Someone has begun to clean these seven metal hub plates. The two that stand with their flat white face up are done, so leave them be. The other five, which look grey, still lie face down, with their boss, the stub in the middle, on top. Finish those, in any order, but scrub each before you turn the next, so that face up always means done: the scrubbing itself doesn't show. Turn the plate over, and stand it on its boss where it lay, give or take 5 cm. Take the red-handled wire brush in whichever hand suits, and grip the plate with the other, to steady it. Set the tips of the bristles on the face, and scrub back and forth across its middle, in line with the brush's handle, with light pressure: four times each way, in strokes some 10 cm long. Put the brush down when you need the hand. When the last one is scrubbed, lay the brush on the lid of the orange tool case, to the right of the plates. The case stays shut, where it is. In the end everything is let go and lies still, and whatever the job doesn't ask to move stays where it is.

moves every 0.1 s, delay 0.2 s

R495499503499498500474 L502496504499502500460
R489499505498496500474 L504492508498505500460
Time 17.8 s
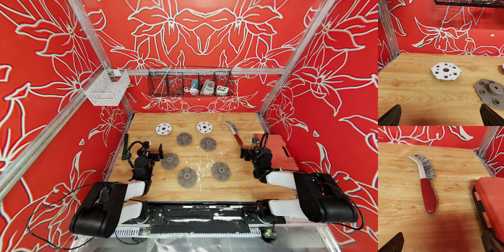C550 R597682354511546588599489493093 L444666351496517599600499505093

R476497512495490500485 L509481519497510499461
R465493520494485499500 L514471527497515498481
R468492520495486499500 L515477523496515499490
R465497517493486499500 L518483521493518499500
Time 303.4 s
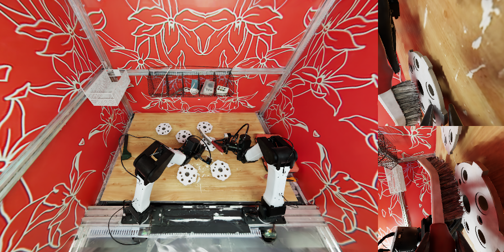C550 R541682362407515535509598483030 L525694361560558555457582462014

R534507458494499501490
R533506458494499500490
R532506458494499500490
R518505476494499501490
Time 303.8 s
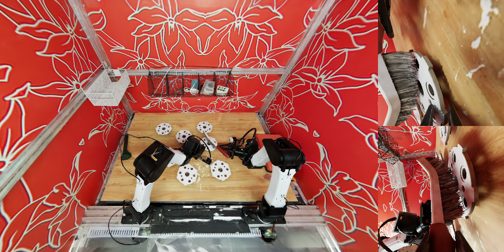C550 R549682353407514534509598484030 L525694361560558555456582462014

R503506493494499501490
R492505506495500501490
R487505513495500500490
R485505517495501500490
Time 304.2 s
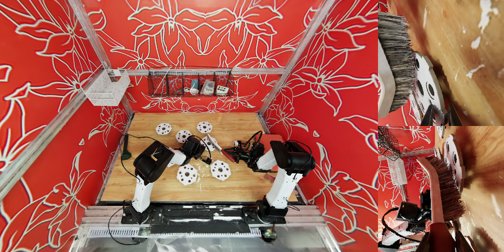C550 R554682347407514533509598483030 L525694361560558555456582463014

R486505520495503499490
R487505521495505499490
R488505523495505499490
R489505524496506499490
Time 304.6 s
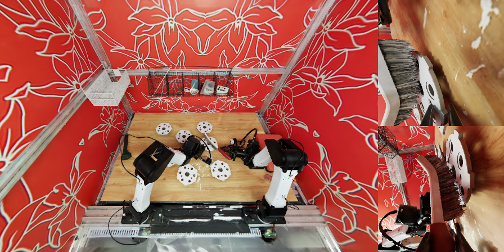C550 R549682351405513529508598482030 L525694361560558555456582462014

R489505525497506498490
R488506525497506498490
R489505526496506498490
R490506526496506498490
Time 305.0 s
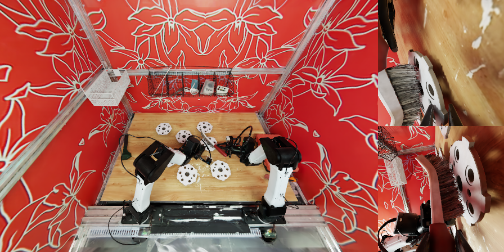C550 R543682357405513528508598481030 L525694361560558555457582462014

R490506525496506498490
R504506508496506498490
R518507491497506498490
R529507477496506498490
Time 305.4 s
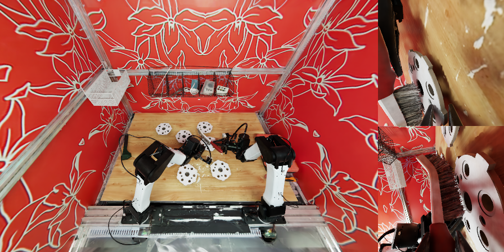C550 R538682363405514529508598481030 L525694362560558555458582461014

R534506469496504499490
R537506466495503499490
R536506464495501500490
R535505462495501500490
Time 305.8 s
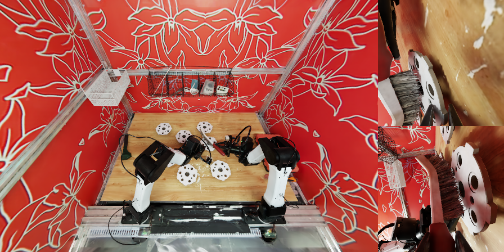C550 R544682357406514532509598483030 L525694362560558555457582461014

R533505461495500500490
R519505478495500500490
R503505494495500501490
R492504507495500500490
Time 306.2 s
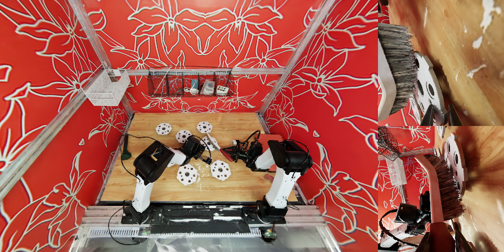C550 R554682348407514533509598483030 L525694361560558555457582462014

R488504513495501500490
R485504517495502500490
R486505519495503499490
R487505522496504499490
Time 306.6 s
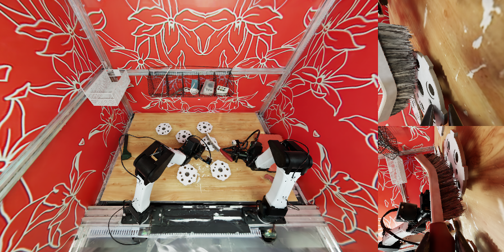C550 R552682349406514531508598482030 L525694361560558555457582462014

R488505524496505499490
R489505524496506499490
R489505524496506499490
R488505526496506498490
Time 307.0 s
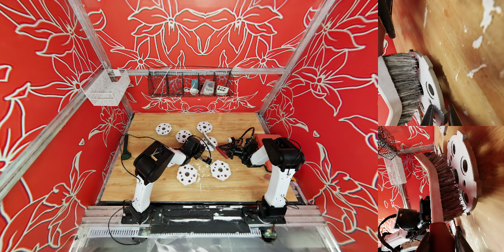C550 R546682354405513529508598481030 L525694362560558555457582462014

R489506526496506498490
R490506526496506498490
R491506525497506498490
R495491519496506498490
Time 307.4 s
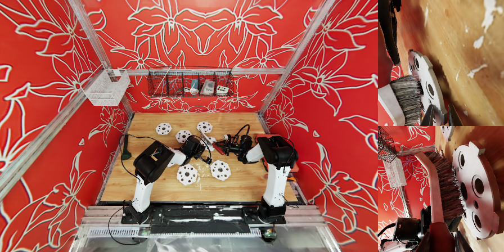C550 R541682360405513528508598481030 L525694362560558555457582461014

R500478513496506498490
R504469509497506498490
R505470508499505499490
R505454507504503500490 L496488495500501500523
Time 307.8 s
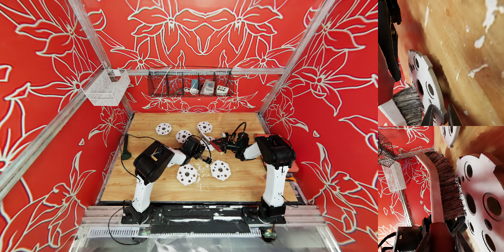C550 R538681363406516529509597476030 L525694362560558555458582461014

R505437507507502500490 L493477491499500500523
R504439507509501501490 L494475493501500499513
R503446508513500501490 L497475496502500497500
R502460508515499502490 L502474502504500495500
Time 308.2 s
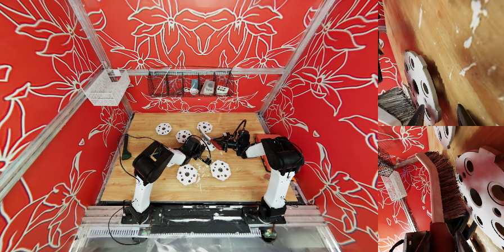C550 R538676364408522532510593465030 L523695359558561553455579459036

R502468506514499501490 L504474505505500494500
R502466506516498502490 L504474504505500494500
R502465506516498502490 L504474504506500494500
R502465506516498502490 L505474505506500494500
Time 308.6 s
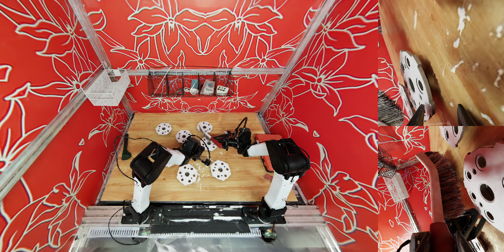C550 R538673364408523532510592463030 L522695358557564552453577457036

R501468505516498502490 L506477506506500494500
R500477503512498502490 L506483506505500495500
R500489501507498501490 L505490504503500497500
R501497500 L503495503
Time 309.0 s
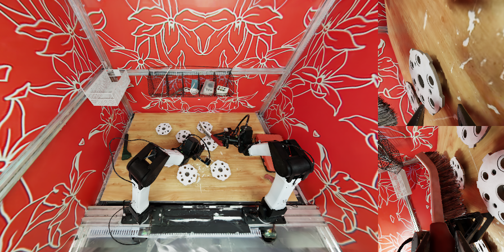C550 R538666365408519533509596472030 L522691358559561554455579459036

L502497502
L502497502
L502498501
L501499501
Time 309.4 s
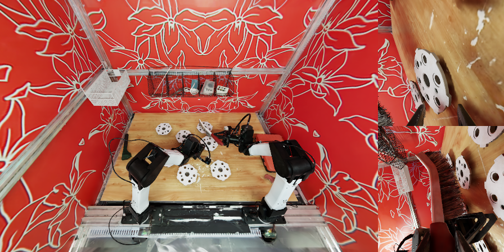C550 R538664365407516532509597477030 L523690359560559555456581461036

hold
hold
hold
hold
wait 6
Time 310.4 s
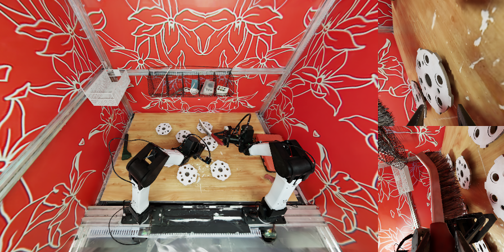C550 R538664365407516533509597477030 L523689359560558555457581461036

R505502500501502498490 L499495499
R509503499503503497490 L497490497
R522504496508507493490 L494477494
R533505492511511490490 L490465491
R542509489513513487490 L490467490
R545512489515514485490 L489477490498501502500
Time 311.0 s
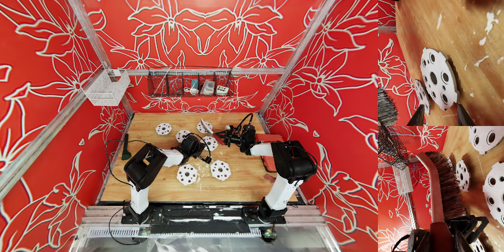C550 R542663365408517537511598482030 L523684359561557556458582462036

R531513492511510488490 L490496492496500503500
R530515491510510487490 L491508493495500504500
R533514490511511486490 L493511495496500504500
R526513490508509488490 L494509496497500504500
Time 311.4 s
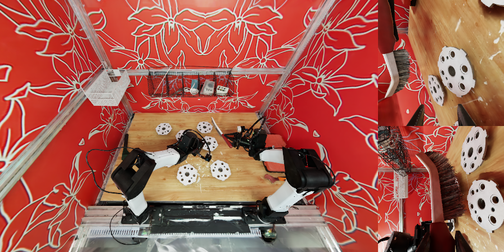C550 R555663363417520551521598495030 L522673357562554556460584464036

R532512491509510486490 L494507497497500503500
R535513491509510484490 L495506498498500503500
R528514490506508486490 L496505499
R532515489506509485490 L497503499
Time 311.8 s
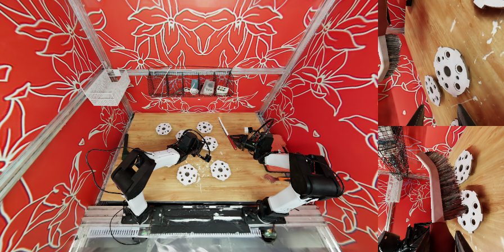C550 R564664362424523561532595504030 L521675356561557555458582462036

R534516488506510483490 L498501499
R527517487504508486490
R532516488504509484490
R534516488505509482490
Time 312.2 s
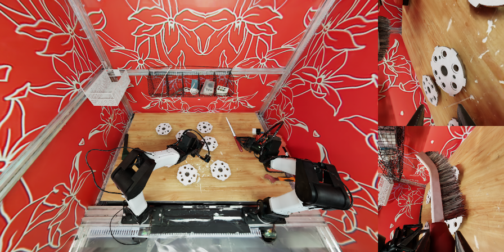C550 R575665360435526571546588510030 L520676356561558554457581461036

R527516488503507485490
R531517487503508484490
R533517487502508482490
R527517487500506485490
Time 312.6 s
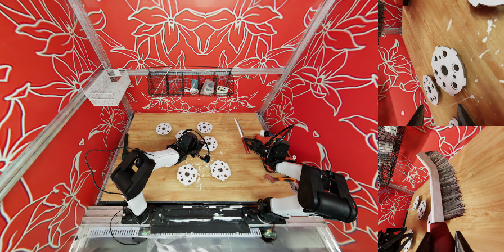C550 R586666358446530579561579512030 L520676356561558554457581462036

R531516487500507483490
R533518486499507481490
R527517487498506485490
R531517487498507483490
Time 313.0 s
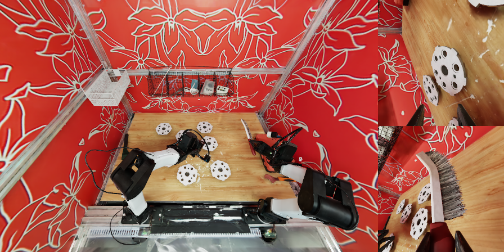C550 R597667356458533584574567511030 L520675356561558554457582462036

R533518486498506481490
R527516487498505484490
R531515487497506483490
R533514488497505482490
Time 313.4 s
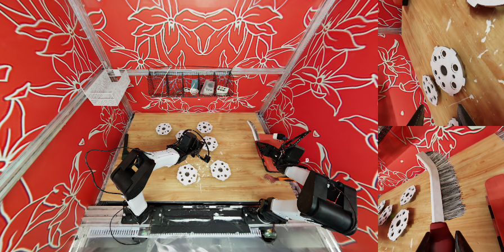C550 R608669354471538588585552506030 L520676356561558554456581461036

R527513489497504484490
R533511490496505483490
R535510491494505481490
R531508492495504484490
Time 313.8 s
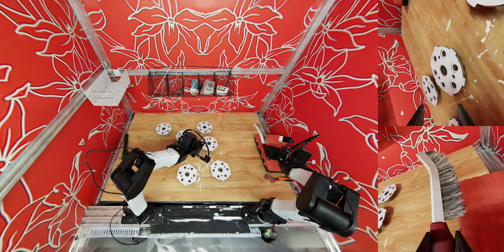C550 R619671350484542589593537500030 L520676356561558554456581461036

R535511491494505483490
R532514490493505484490
R530516491492504486490
R526518492493504488490
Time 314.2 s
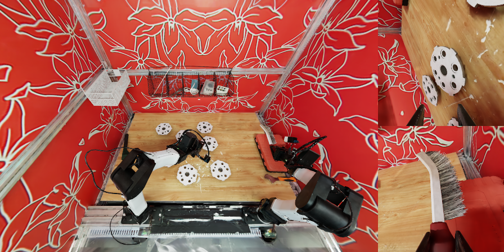C550 R630671348496545589598518495030 L520676356561558554456581461036

R521520494494503490490
R515520494495502493490
R510519497496502495490
R506517498498501497490
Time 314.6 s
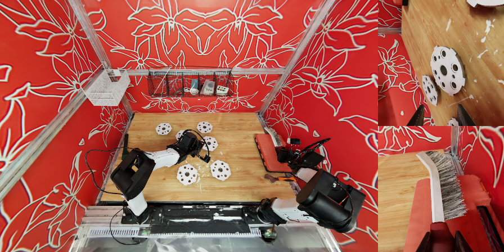C550 R638674346506549587599505491030 L520676356561558554456581461036

R502518499
R500519498
R499520497
R498521496498501502490
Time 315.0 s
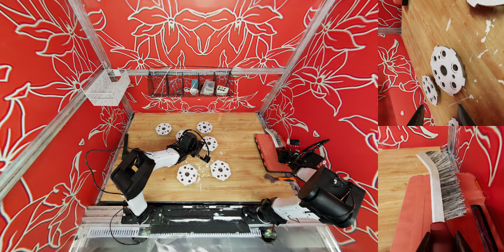C550 R640676346508550586600500491030 L520676356560558554456581461036

R498521496498501502490
R497518496498501502490
R497516496498501502490
R497514496498501502528
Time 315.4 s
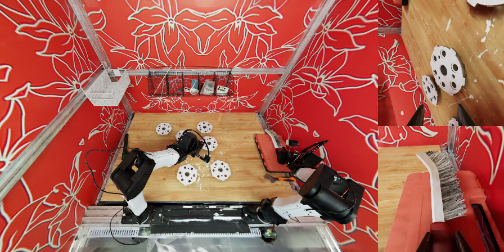C550 R641678347509549586600499491030 L520676356560558554456581461036

R496514495497501503528
R496515495497501503524
R494517494496501504500
R494517494496501504500
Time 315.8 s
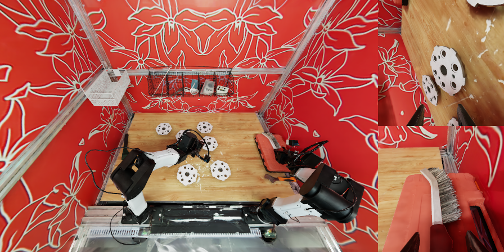C550 R641678347509548587600498491055 L520676356560558554456581461036

R495514495496501504500
R498507497498501502500
R500503499
R499502499
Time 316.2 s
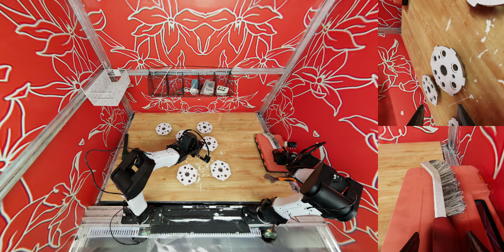C550 R640681346509550586600500490056 L520676356560558554456581461036

R499502499
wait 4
R499496498
R499492497
R498479492
R499466489
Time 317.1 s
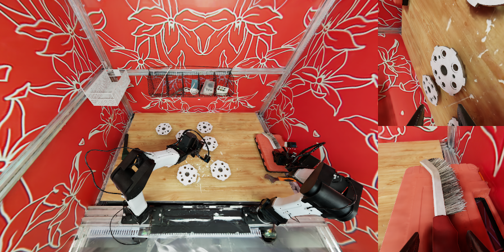C550 R640682345509551585599500490056 L520676356560558554457581461036

R500452489
R499446491
R497453495
R494462496500497502500
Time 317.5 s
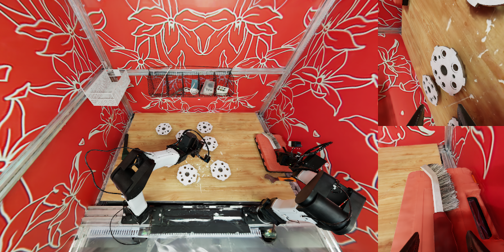C550 R640673342511551585599500487056 L520676356560558554457581461036

R493480497499497503500
R494489497499497502500
R495491499500497501500
R497488501501497499500
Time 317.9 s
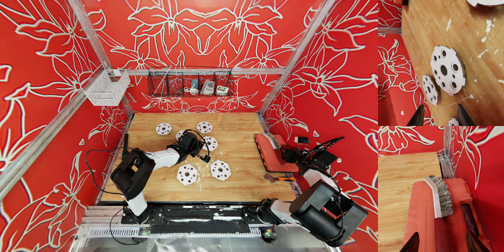C550 R640664341511552585599501487056 L520676356560558554457581461036

R499486502503497498500
R500484503503497497500
R500485503503497497500
R499489502502498498500
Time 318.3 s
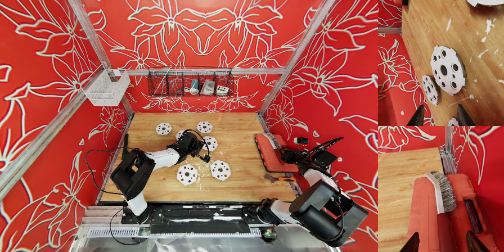C550 R639665340509554584599503487056 L520676356560558554457581461036

R499496501
hold
hold
hold
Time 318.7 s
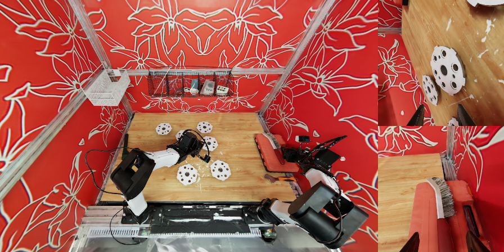C550 R639661341509551585599501490056 L520676356560558554457581461036

hold
hold
hold
hold
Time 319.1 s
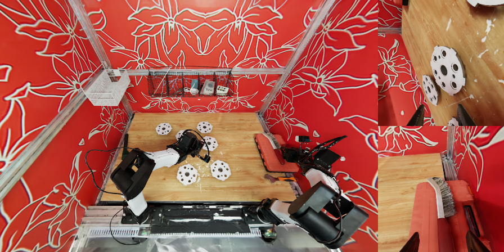C550 R639661341508551585599501490056 L520676356560558554457581461036

hold
hold
hold
hold
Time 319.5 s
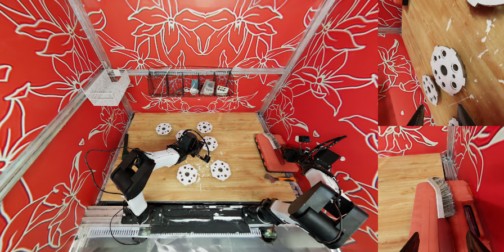C550 R639661341508551585599501490056 L520676356560558554457581461036

hold
hold
hold
hold
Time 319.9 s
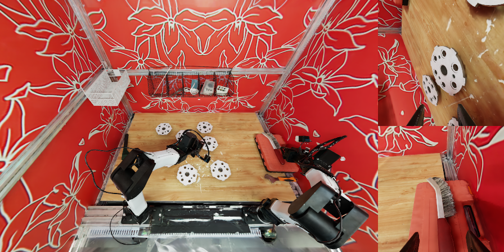C550 R639661341508551585599501490056 L520676356560558554457581461036

done
